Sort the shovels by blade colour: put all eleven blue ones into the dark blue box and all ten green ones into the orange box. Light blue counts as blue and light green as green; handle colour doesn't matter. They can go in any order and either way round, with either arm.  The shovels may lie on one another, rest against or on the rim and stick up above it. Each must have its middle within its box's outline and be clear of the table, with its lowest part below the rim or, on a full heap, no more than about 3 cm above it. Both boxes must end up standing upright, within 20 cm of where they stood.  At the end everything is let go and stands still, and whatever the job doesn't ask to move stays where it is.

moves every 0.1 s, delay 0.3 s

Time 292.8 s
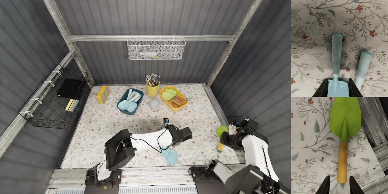C551 R624682303513597522586500450035 L532684312497592540600501507035

R500498501 L500493500
L501493500
L502494500
L502496500
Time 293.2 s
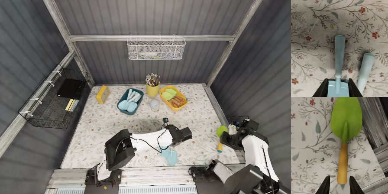C551 R624682304512596523587501451035 L531684312495591541600503507035

L502498500
hold
hold
hold
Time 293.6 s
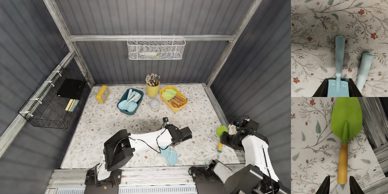C551 R624682304512596523587501451035 L531682312495591541600502507035

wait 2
R505511502498502501500 L501512506503502500500
R508521504497503501500 L500521510506504500500
R508523505496503502500 L499524510507504501500
R507526503497503501500 L499525510506504501500
R506525501498503500500 L503521511506504500500
R505525499498503500500 L502523511505503500500
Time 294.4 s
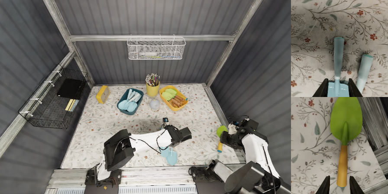C551 R625684305511597522587501450035 L531685313496590543600501506035

R504523499497502500500 L500523508504503501500
R503518499498502500500 L499521506503503502500
R503516498 L498521505502502502500
R501516497 L498522505501501503500
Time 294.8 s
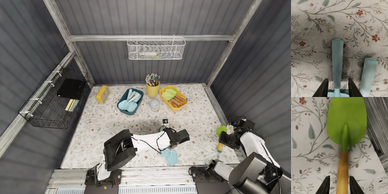C551 R626690306510597521586502449035 L532689315499588548600499503035

R501517496498502500500 L496524505500501503500
R500518495497502500500 L495526505500501504500
R500518495497502500500 L493527504500501505500
R500515495497502500500 L493525504500500505500
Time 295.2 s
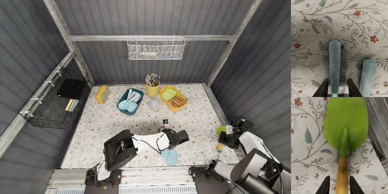C551 R628693308511597521586502449035 L533691315501587550600498502035

R500512494 L493522504499500505500
R500510494 L492519504499500505500
R498509494 L492518504499500504500
R498510493497501501500 L492518504499500504500
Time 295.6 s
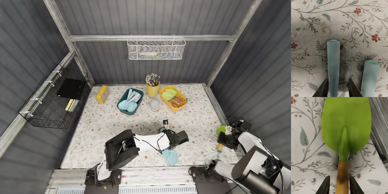C551 R628695308511597521586501448035 L533693316501587550600498501035

R497510493497501501500 L493517503499500504500
R498508493497501501500 L493516502499500504500
R499504496 L495510500500501503500
L498504500
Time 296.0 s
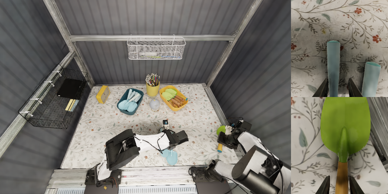C551 R628696308511597521585501448035 L533694316501587550600498502035

hold
L501498501
hold
hold
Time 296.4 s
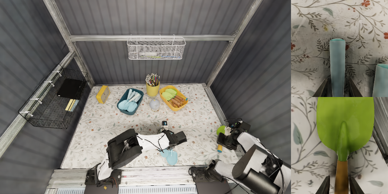C551 R628697306511598519585500448035 L531698316498587549600501501035

hold
R500500500500500501465 L500499500500500500465
R500500500500500501466 L500499500500500500465
R500500500500500500481 L500499500500500500482
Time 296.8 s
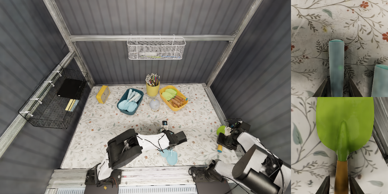C551 R628698306511598519585500447035 L531698317499587550600501501035

R499500500500500500481 L500499499500500500481
R500500500500500500481 L500499500500500500481
R499488500 L500486500
R499476500 L500472500
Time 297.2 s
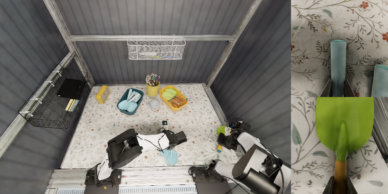C551 R628698306511598519585500447021 L531698317499587550600501501019

R500459502501498500490 L500454500
R501445505502497499490 L503436501
R496445511502495498490 L503425502500502497490
R487452513500492500490 L499424502500503498490
R478466516499490501490 L490435507499504500490
R475473520499490501490 L482446512497504501490
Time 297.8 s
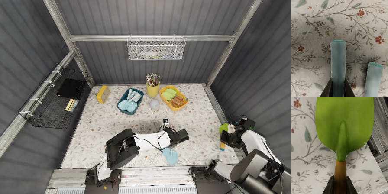C551 R629687307512597519585500447021 L532688317497587549600503501019

R482483514499494501490 L483465509497504502490
R483488518500494500490 L482473514497504500490
R483490523501494500490 L483477517497506499490
R478490531502491499490 L481479525497507497490
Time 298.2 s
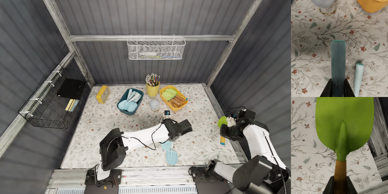C551 R623677313509597521590501457021 L530670321499586551600502499019

R478489536503489499490 L478481530497507496490
R478489536504489498490 L479486530497508496490
R479489538504489498490 L483491529498509496490
R479489539505489498490 L486493530498510496490
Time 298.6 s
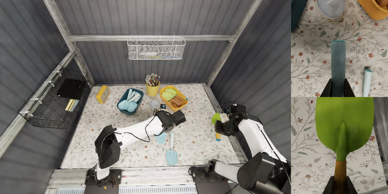C551 R616676319506598519594501466021 L523666329497587549600505497019

R480489540505488498490 L487492531498510495490
R480489540506487498490 L487490532499511494490
R479489541506487499490 L487489532499511494490
R477489541506486499490 L488489533500511494490
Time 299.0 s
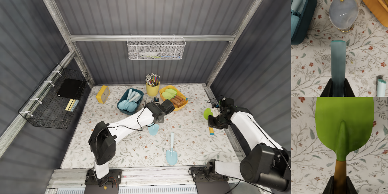C551 R608676329503598519598501479021 L513666340498589546600506493019

R476489541506484499490 L489489533500511494490
R475490541506483499490 L491488535500511494490
R475490540505483499490 L493488537501511494490
R475490540505483499490 L493491538501511494490
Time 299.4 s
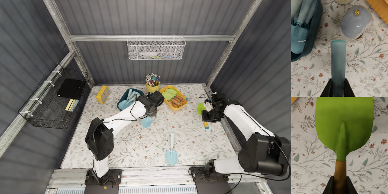C551 R601675339501598520600501492021 L504666351500590543599506488019

R473490540505482500490 L492495537500511495490
R472490538505482500490 L491496538500511495490
R471490537504482501490 L491494539500511495490
R471491536504483501490 L490494537500511495490
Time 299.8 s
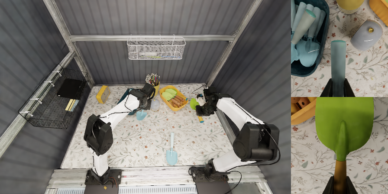C551 R594675350499598521600500507021 L497665362503591542598505482019

R470491535503483502490 L489494536499510495490
R470492533502483502490 L489495535499510496490
R469492533502483502490 L489496535499510496490
R469492532502484501490 L488497533499510496490
